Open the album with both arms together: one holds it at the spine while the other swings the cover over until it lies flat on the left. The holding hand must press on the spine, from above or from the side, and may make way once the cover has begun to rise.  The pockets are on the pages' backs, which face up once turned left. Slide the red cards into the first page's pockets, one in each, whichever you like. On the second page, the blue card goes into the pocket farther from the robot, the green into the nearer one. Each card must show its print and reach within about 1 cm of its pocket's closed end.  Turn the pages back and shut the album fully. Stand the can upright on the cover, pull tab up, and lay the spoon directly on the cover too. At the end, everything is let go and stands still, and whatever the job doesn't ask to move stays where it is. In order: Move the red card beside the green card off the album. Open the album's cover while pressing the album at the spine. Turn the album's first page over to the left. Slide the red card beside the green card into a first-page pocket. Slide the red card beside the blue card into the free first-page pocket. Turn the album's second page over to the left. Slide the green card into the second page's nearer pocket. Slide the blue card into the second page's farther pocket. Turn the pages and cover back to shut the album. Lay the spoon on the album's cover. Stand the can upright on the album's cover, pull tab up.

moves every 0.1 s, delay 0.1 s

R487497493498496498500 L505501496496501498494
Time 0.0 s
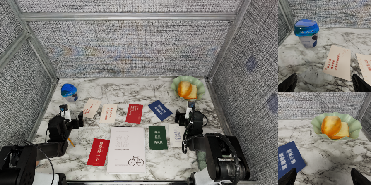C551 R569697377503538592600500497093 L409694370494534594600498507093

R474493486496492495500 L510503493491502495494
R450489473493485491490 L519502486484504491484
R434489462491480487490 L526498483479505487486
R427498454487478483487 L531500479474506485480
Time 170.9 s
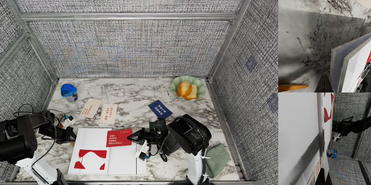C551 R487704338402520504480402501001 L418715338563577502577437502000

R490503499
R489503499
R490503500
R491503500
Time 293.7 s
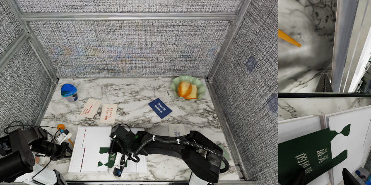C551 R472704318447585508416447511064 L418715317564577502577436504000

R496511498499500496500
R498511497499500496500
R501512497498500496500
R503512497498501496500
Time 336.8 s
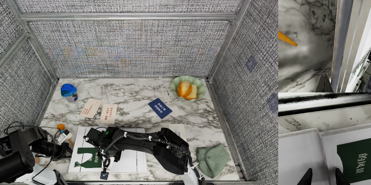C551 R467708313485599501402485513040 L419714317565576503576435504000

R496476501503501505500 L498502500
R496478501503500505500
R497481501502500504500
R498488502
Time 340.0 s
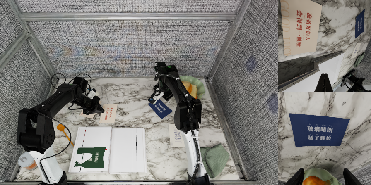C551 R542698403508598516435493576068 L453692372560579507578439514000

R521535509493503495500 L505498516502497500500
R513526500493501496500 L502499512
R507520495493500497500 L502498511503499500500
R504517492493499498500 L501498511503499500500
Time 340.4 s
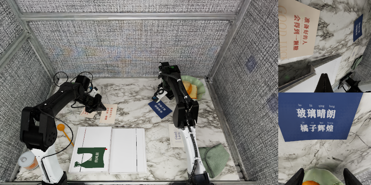C551 R548704409512598515439496579068 L454692374560580508578440518000

R503516493494499498500 L501498510503500501500
R502518493494499498500 L502498509503500500500
R502518494494499498500 L501499506
R502518495495499498500 L501500503
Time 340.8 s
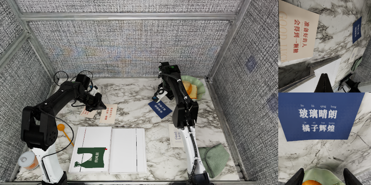C551 R548704409512598514439497579068 L454691377560580510578440517000

R502514496496499499500
R501505498
R500498502
R499495504
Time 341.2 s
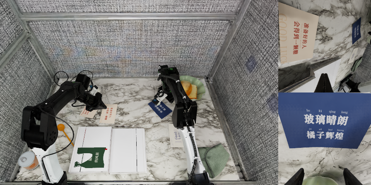C551 R549710406514599507438503579068 L454691377560579511578439517000

R499494504
R499493504
R499493503
R499493502
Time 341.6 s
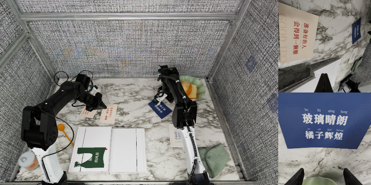C551 R549710407514599508438502579068 L454691377560579511578439516000

R499494501
R499494501
R500495501
R500495500
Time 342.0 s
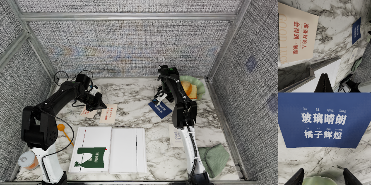C551 R549710407514599509438502579068 L454691377560579511578439516000

R500495500
R499505499
R499514497
R499518497
R498518504
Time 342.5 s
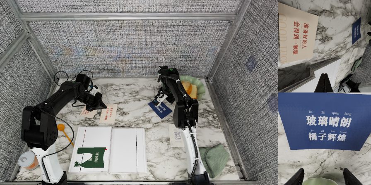C551 R549711405514599507438503579068 L454691377560579511578439516000

R498516507504501500500
R497514506503501500500
R498510504
R498508504
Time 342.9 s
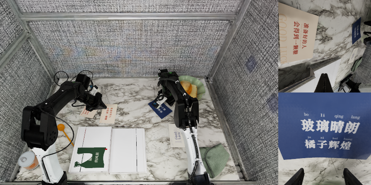C551 R549716406514599508438502579068 L454691377560579511578439516000

R498510501
R498509500
R498508499
R497506500
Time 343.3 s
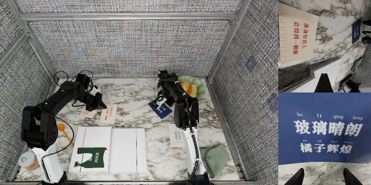C551 R549718406514599509438502579068 L454691377560579511578439516000

R497506499
R497506499
R497505499
R497503499
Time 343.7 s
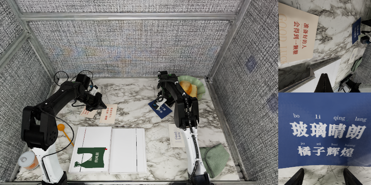C551 R549720406514599510438501579068 L454691377560579511578439516000

R498503499
R498502499
R498503498
R498502498
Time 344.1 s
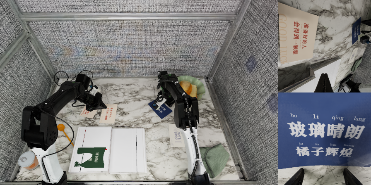C551 R549720406514598510438501579068 L454691377560579511578439516000

R498502498
R499502498
R500502499
R500502499
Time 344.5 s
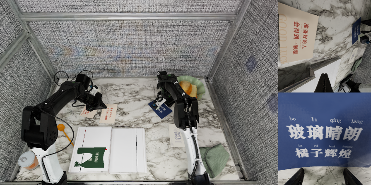C551 R548720406514598510439501579068 L454691377560579511578439516000

R500502499
R500502499
R501502499
R501502499
R501502499
R501502499
R501502499
R500501498
R499501497
R497501496
R497501496
R495501495
R494501494
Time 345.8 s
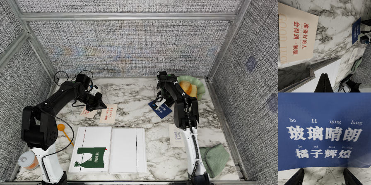C551 R548720406514598510439500579068 L454691377560579511578439516000

R493501493
R492501492
R490501492
R489502492
